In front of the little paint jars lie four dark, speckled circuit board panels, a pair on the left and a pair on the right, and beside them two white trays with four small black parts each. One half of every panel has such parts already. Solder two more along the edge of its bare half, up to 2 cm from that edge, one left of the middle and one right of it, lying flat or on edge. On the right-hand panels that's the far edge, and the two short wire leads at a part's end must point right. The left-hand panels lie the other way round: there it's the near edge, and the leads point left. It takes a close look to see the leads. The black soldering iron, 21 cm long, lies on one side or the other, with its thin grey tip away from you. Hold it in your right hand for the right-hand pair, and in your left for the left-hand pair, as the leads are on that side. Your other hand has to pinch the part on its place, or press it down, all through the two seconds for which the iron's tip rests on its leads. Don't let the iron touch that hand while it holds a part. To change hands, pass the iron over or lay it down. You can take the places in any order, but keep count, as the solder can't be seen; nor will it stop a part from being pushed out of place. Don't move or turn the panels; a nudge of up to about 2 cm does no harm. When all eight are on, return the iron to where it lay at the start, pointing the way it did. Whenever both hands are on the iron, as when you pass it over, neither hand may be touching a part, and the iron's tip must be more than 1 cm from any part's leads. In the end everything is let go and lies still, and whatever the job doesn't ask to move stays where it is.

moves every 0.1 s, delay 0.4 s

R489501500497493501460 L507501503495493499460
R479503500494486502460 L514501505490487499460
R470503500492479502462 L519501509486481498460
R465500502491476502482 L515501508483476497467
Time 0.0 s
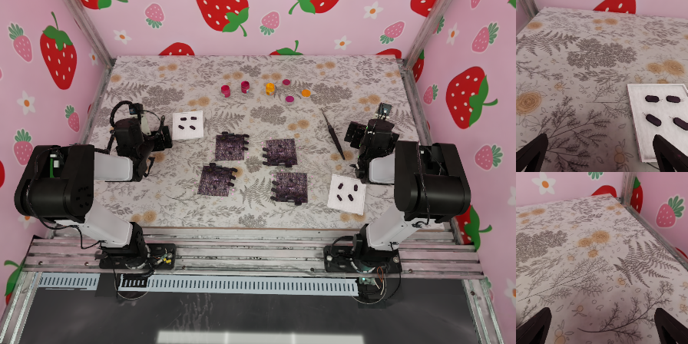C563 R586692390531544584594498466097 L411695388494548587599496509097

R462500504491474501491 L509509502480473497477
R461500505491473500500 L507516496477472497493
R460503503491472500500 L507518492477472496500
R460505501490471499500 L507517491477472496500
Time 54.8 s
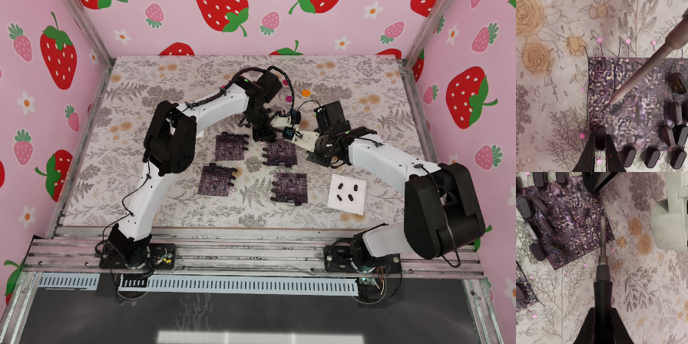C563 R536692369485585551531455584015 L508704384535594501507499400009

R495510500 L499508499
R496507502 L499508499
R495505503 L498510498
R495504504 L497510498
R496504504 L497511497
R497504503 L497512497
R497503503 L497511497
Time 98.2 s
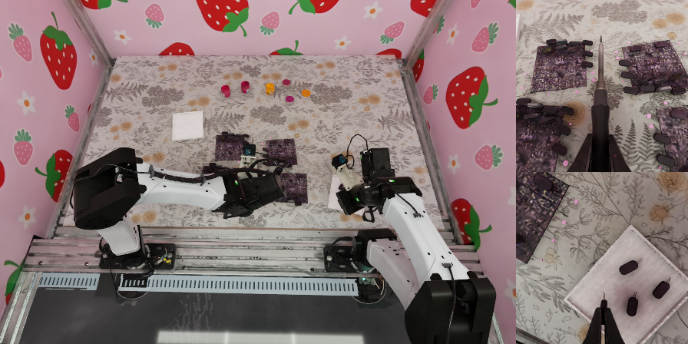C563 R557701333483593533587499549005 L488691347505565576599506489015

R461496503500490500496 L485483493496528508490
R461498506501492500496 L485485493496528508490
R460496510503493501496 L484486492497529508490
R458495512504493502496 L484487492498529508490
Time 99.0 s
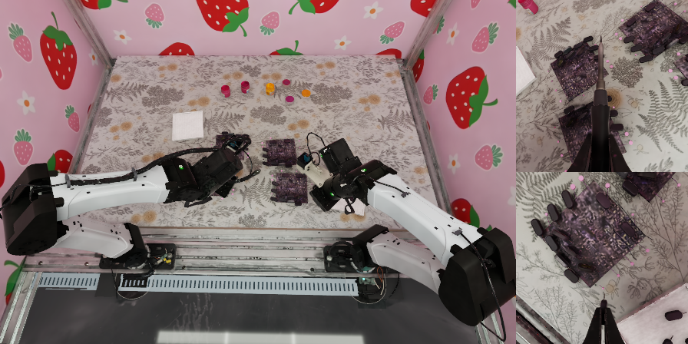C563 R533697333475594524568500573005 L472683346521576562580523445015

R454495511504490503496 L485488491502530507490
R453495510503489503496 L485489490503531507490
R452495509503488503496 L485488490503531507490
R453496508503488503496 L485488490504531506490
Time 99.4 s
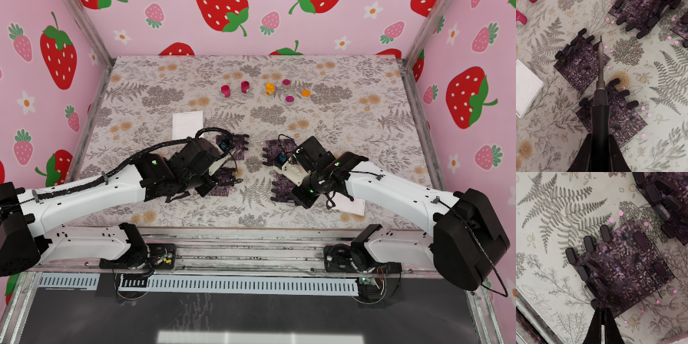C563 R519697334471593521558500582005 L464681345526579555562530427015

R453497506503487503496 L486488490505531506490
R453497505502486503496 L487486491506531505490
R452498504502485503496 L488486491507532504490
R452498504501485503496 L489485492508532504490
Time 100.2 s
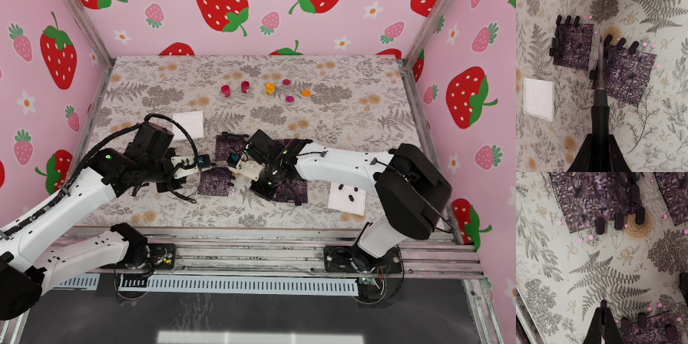C563 R491696337466593514535498594005 L447678342531585542513540409015

R462513498499485501496 L487498493509521497490
R468516497499487500496 L490507493508517495490
R479514497499490500496 L498508494506513495490
R488510497499494500496 L502510496506511494490
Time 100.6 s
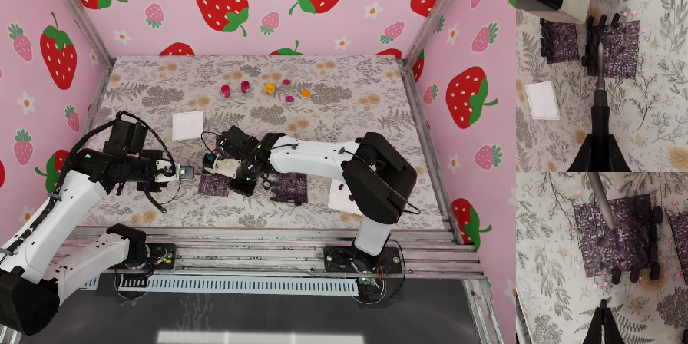C563 R475697339462592510521498598005 L437678340534586538491543410015

R494506497499496501496 L505507500507509494490
R496505498499497502496 L504508501507506493490
R496505498 L506503504508505494490
R496506498 L509500507509504494490
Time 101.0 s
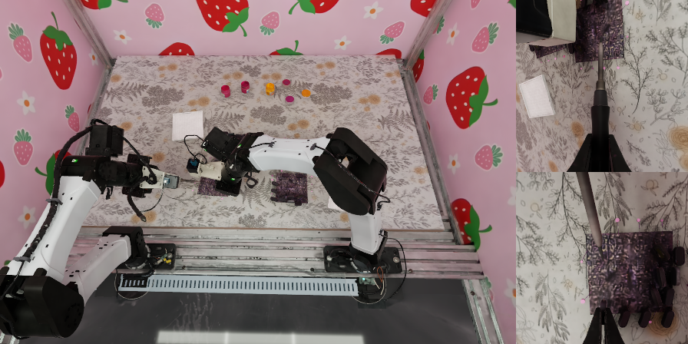C563 R468701339463593506512498599005 L431682338536586535482543412015

R497506498 L511498508509504494490
R498507498 L511499507508503494490
R499508498 L512498507507503494490
R499508498 L513498507507502494490
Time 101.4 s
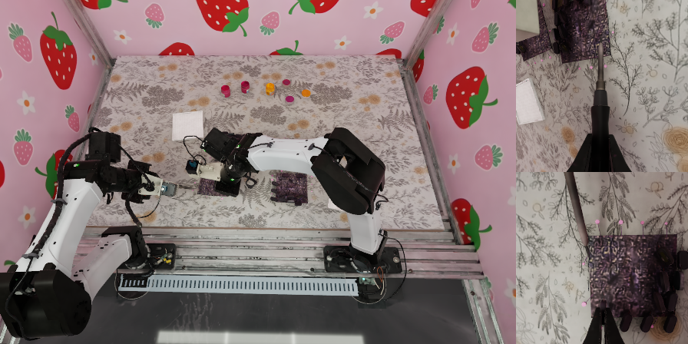C563 R467701339462592506511498599005 L430687336537586534480543412015

R500507498 L514499507507502494490
R501506498 L513498506507502494490
R501506498 L510495507507500494490
R502506498 L509492508507500494490
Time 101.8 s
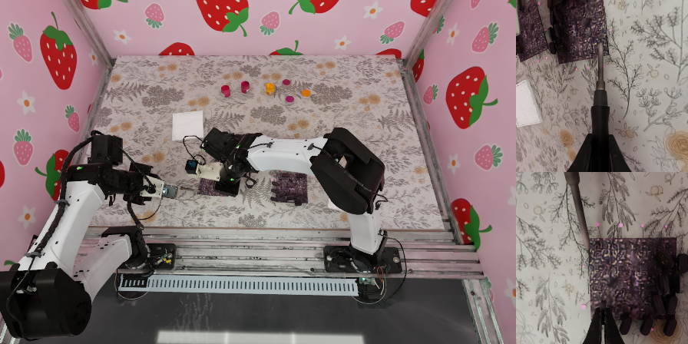C563 R466702339461592505510498599005 L430690336538586534479544412015

R502505498 L509492507506500494490
R502503498 L508492506505500494490
L508493505505500494490
L508493504505501495490
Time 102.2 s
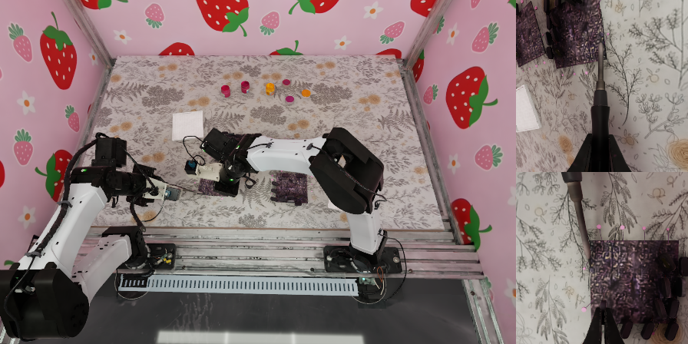C563 R466702338461592505509499600005 L431691337539586535479545413015

L507495503503501496490
L505497502501501497490
L502499501
hold
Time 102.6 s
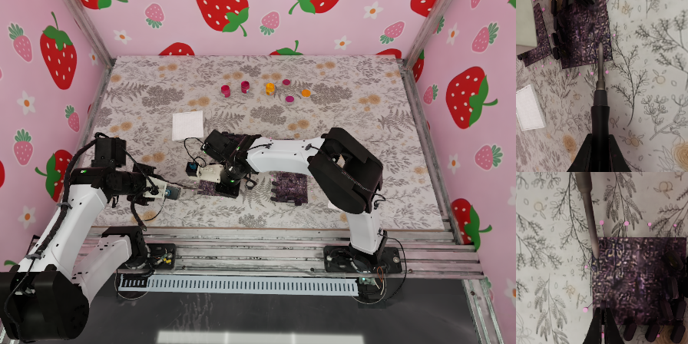C563 R467703338461592504509499600005 L432690338541583538480548415015

hold
hold
hold
R500502500 L502502499
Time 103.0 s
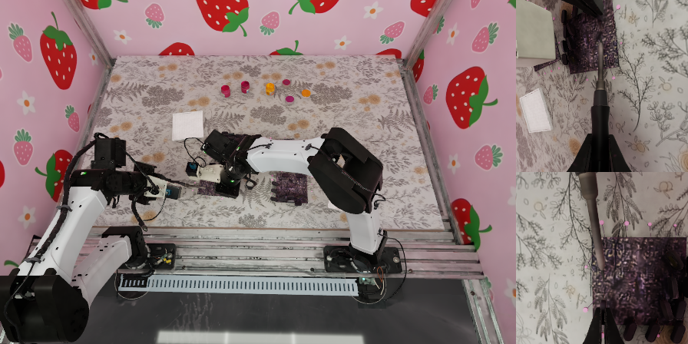C563 R467703338461592504509499600005 L434689338543581539481550416015

R500505501 L505504499
R500505501 L504505499
R499506501 L503508499
R499507500 L501509501500497502490
R499507500 L500507501501497502490
R500507500 L498506502501497502490
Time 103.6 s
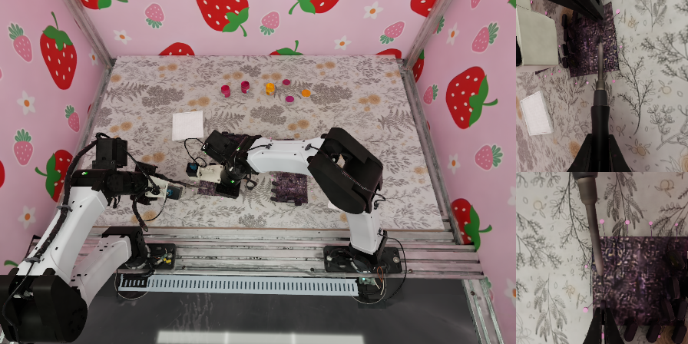C563 R467704338461592504509499600004 L436690337545581537480550416015

R499506501 L497505503501497502490
R499506501 L498505503501498503490
R499507501 L498506501500498503490
R500506500 L497505501500498503490
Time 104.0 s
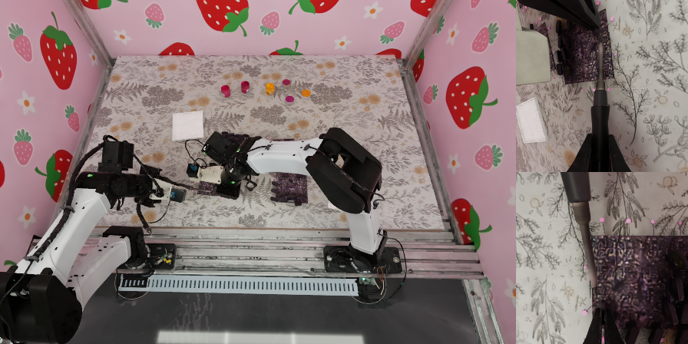C563 R467705338461592504509499600004 L437692337545581537480550415015

R500504500 L496504502500497503490
R500503500 L496504502500498503490
R500503500 L496503502501498503490
R500503500 L496503502501498502490
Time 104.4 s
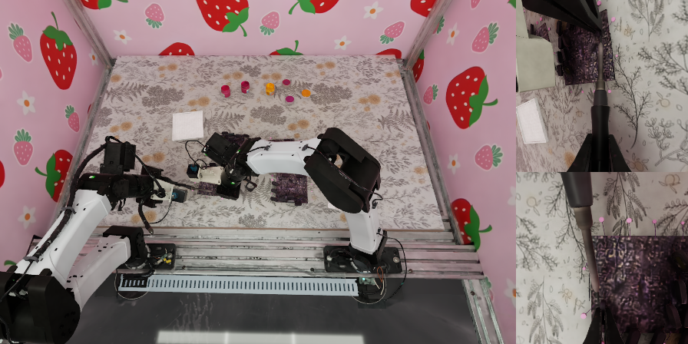C563 R467706338461592504509499600004 L438692337545581537480550416015

R500503500 L496502502501498502490
R500503500 L497501501
R500503501
R500503500
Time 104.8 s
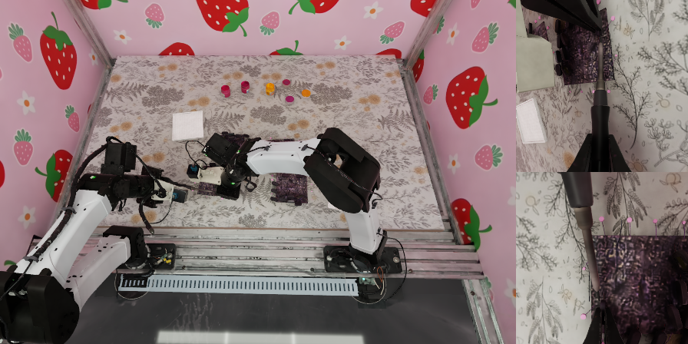C563 R467706338461592504509499600004 L437693337544581538480550415015

R500503500
R500503500
R500503501
R500503500
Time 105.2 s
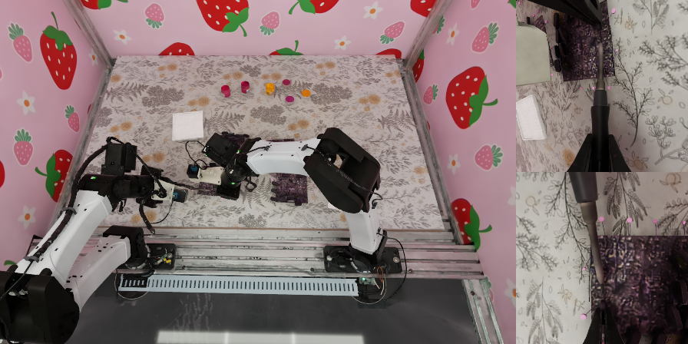C563 R467706338461592504509499600004 L437693338543582539481550416015

R500503500
R500502500
R500502501
R500502501
R500502500
R500502500
R500502500
R501502501
R501502500
R500502500
R500502500
R501502500
R501502500
R501502500
R501503500
R501502500
R501502500
R501502500
R501502500
R501502500500501499518 L500498500
R501501500500500499518 L500497500
R501500500500501499513 L498493501
R502496501 L496489502
R502494501 L493485503
R502492501 L492481505
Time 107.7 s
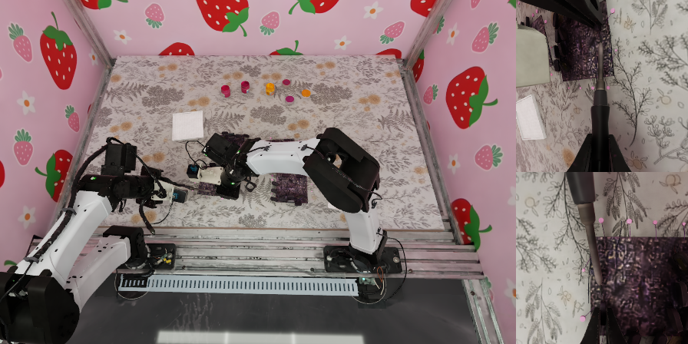C563 R466707338460592504509499600020 L437693337543582538481550415015

R502486501 L491480505
R502479501 L491481504
R502469501 L491485503501501501490
R501460501 L493488501
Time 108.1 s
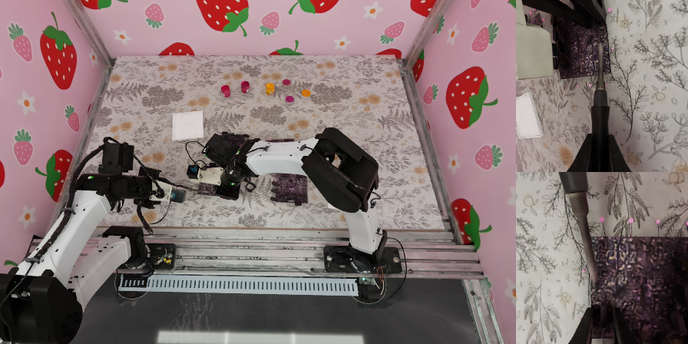C563 R466707338460592504509499600020 L435692337543582538482549414015

R504450502502504501500 L492490501501500502490
R509444503503508502500 L491491501501499503490
R522449502503512503500 L489490502501498503490
R531456503503515503500 L487490502501498504490
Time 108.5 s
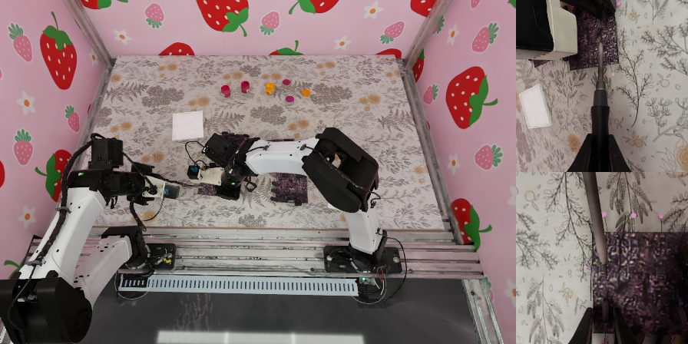C563 R467706337463593502509501600020 L432688337542582539482550415015

R541470501502516501500 L485490502501497505490
R547481502501518500500 L485491502501497505490
R547487504501518500500 L484493502500497506490
R546488504502518501500 L483494501500497506490
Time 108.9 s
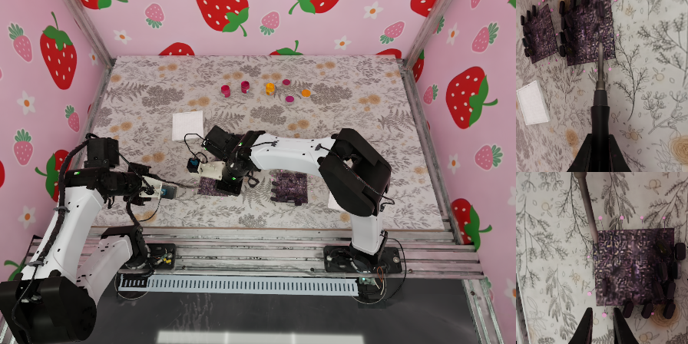C563 R471695337462592506515500599020 L429688337540583539483548414015

R542486505503517503500 L487496501501498506490
R540485506504517503500 L490499501501498505490
R539485507504517504500 L494500502501499504490
R539487507504518504500 L496502502501499504490
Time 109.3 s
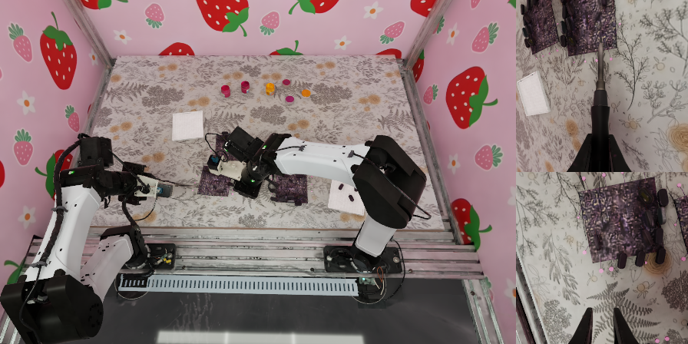C563 R487695335466594510530500595020 L426687337537584540485548414015

R540488507504518503500 L496502501500499503490
R540489506504517503500 L495502501500499503490
R540489506504517503500 L496502501500499503490
R542491504503517502500 L496502501
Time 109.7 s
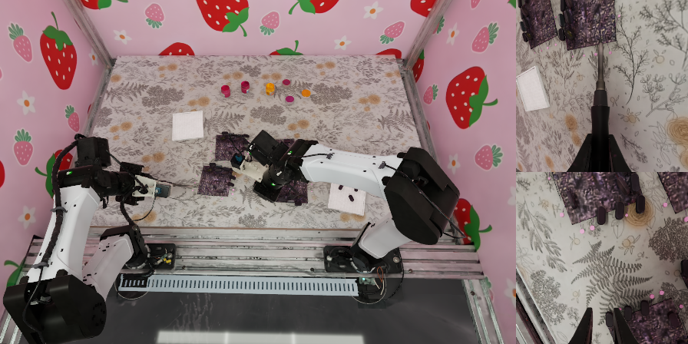C563 R501695335468593516545500589020 L425687337535584541484548414015

R543492503503517501500 L496501501
R544494502502516500500 L496501501
R546495500502516500500 L498500501
R546496499501516500500
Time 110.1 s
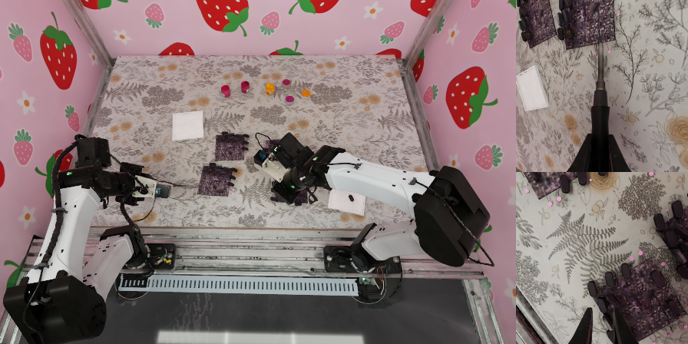C563 R513695336469593522559500581020 L425687336535585541484548414015

R546496498501515499500
R546496498501515499500
R546498497501514499500
R546499495501513499500
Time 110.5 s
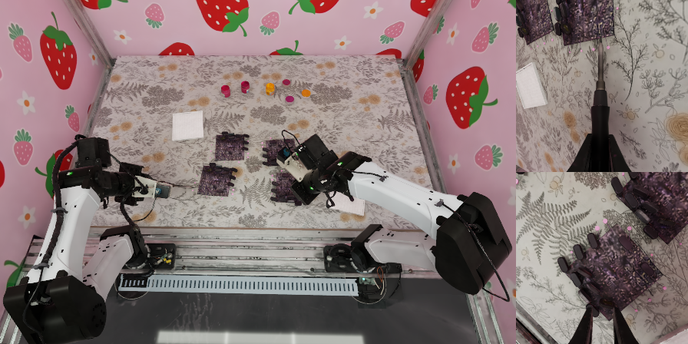C563 R527695337473592528572500570020 L424687337533585541484548414015

R544500494500511499500
R541501493500510499500
R526500493500505500500
R522502493500504500500
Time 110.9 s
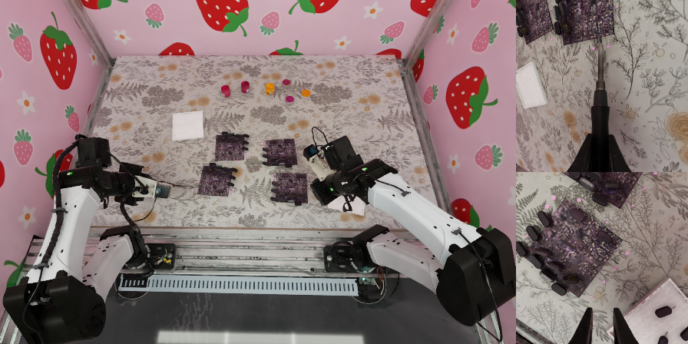C563 R542696338479592534584499554020 L424687337532585541483548414015

R520502494501503500500
R522502495501505500500
R514500496
R509500497502500501500
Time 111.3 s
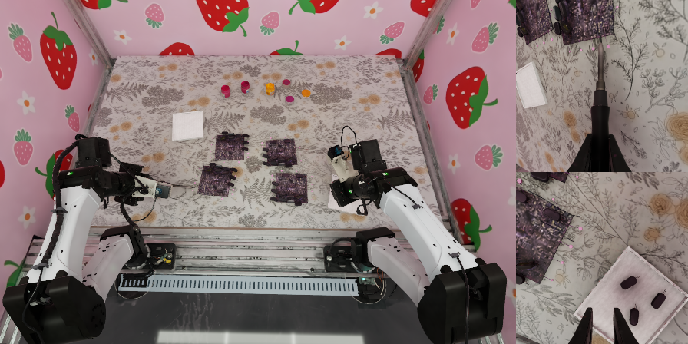C563 R554697337484592536590498544020 L424687337532585541484548414015

R508501498502500501500
R509502498502501501500
R507500500503501500500
R505499502504501500500
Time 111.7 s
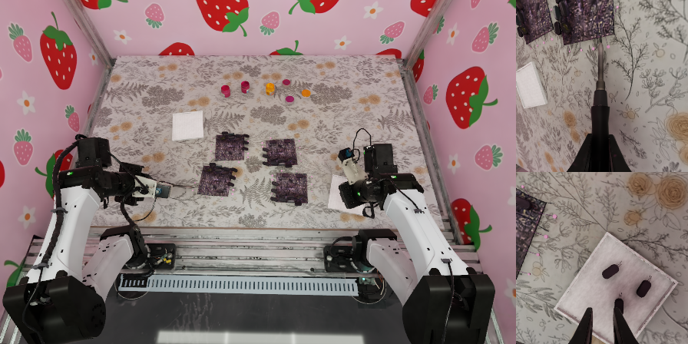C563 R560699336487592536592498538020 L424687337532585541484547413015

R506498503504501500500
R507498504504502501500
R506497504504501501500
R503497503504500501500
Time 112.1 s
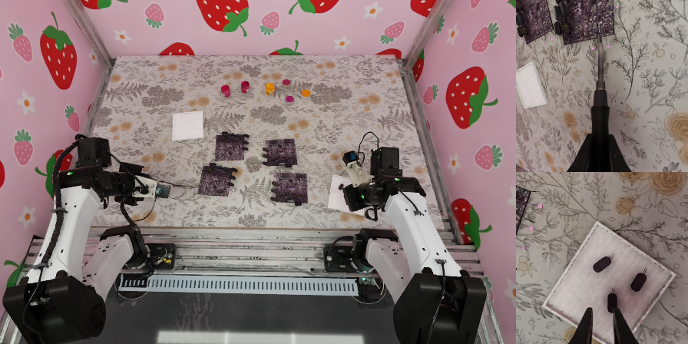C563 R563702335488593535594499535020 L424687337532585541484547414015

R500496503503499500500
R499495503503499500500
R499494503503499500500
R500494503503500500500
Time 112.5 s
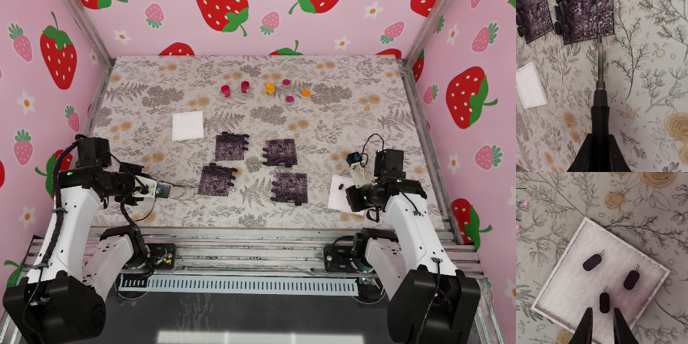C563 R565703335489593536594499533020 L424687337532585541484547414015

R500494503503499500500
R500494502503499500500
R500495502
R499496501
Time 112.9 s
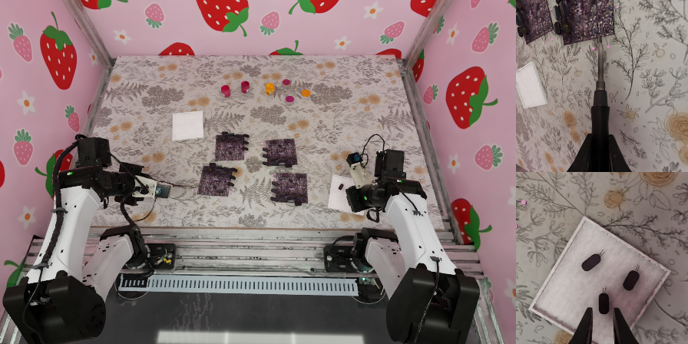C563 R565703335489593536594499533020 L424687337532585541484547414015

R500498500
hold
hold
hold
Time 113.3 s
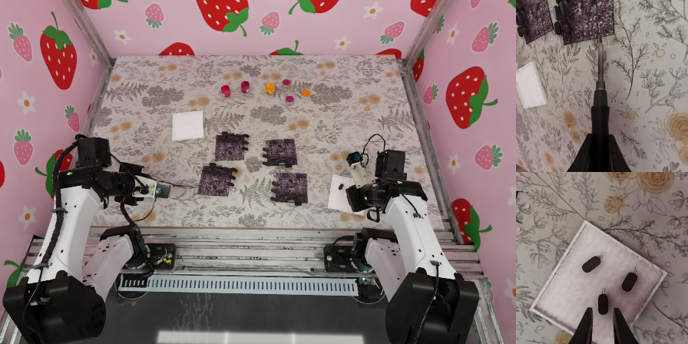C563 R565702336488592538594498534020 L424687337532585541484547414015

hold
R501498501
R500498501
R500498502
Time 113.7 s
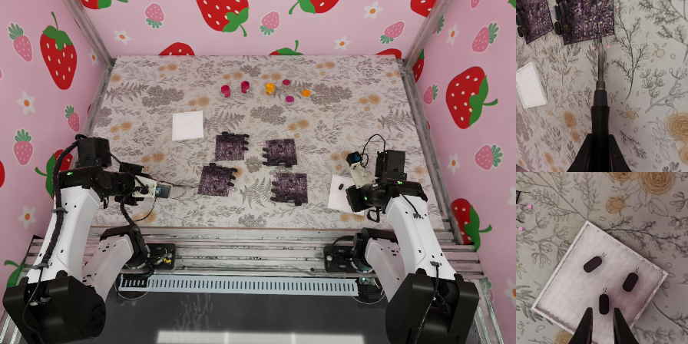C563 R565702335488592538594498534020 L424687337532585541484548414015

R500498502
hold
hold
hold
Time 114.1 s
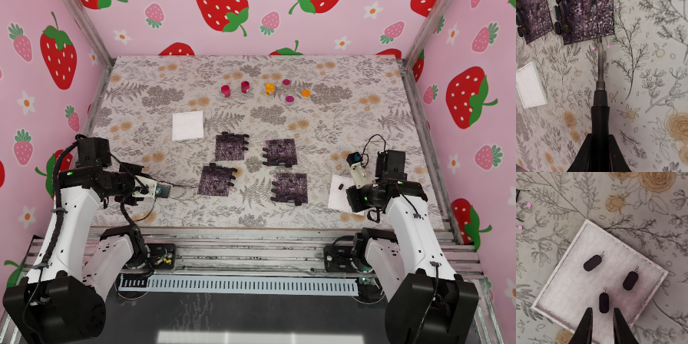C563 R565702335488592538594498534020 L424687337532585541484548414015

hold
R500504500
R501507499
R501510499
R501512499500499500500
R501515497
R500516497
R500514497
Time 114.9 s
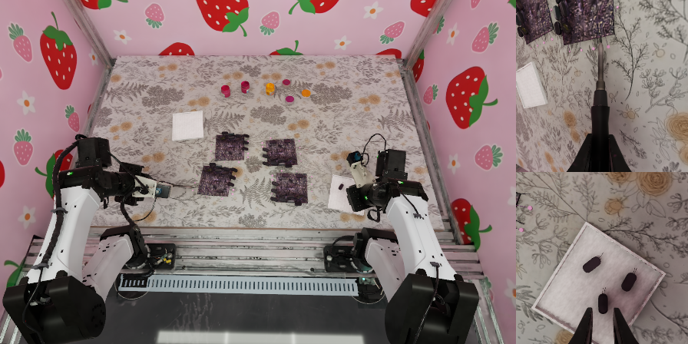C563 R565702336488591539594497534020 L424687337532585541484548414015

R499512498
R499510498
R500509497
R499509496
